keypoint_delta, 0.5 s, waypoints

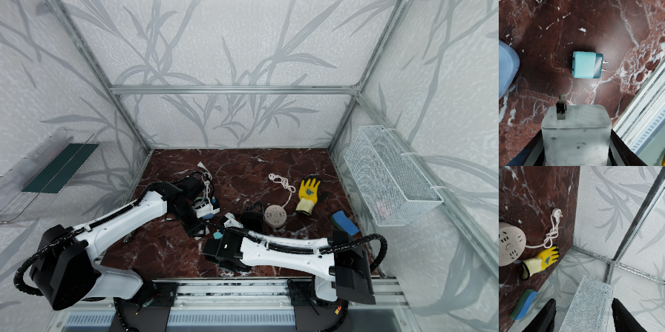R 36 555 262, 31 31 90, -14 -92 37, 54. L -193 687 248, 22 97 -10, 55 -21 -81, 54. Camera 797, 0 77 64, 100 0 0

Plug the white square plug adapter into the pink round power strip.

R445523457479491512454506506 L508463530514492530539486437
